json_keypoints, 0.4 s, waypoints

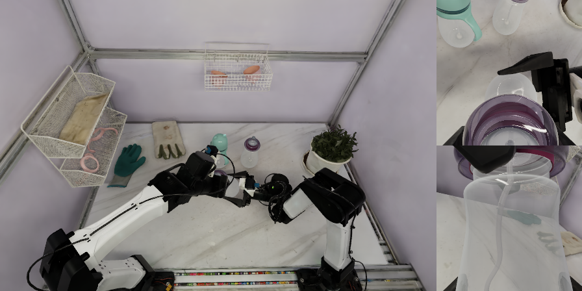R 287 22 129, 21 98 0, 92 -20 32, 78. L 261 61 210, 52 -48 -71, -42 -87 27, 68. Camera -143 82 870, 65 -3 -76, -2 -100 2
{"right": {"points": [261.6, -95.5, 128.9, 241.7, 31.7, 113.2, 332.7, 11.7, 144.8]}, "left": {"points": [198.4, 117.8, 295.1, 242.5, 22.8, 221.9, 279.3, 98.7, 198.1]}}

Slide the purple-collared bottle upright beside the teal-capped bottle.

{"right": {"points": [261.6, -95.5, 128.9, 234.9, 33.2, 110.8, 339.6, 10.2, 147.2]}, "left": {"points": [198.4, 117.8, 297.1, 251.0, 40.4, 218.4, 270.8, 81.1, 205.6]}}
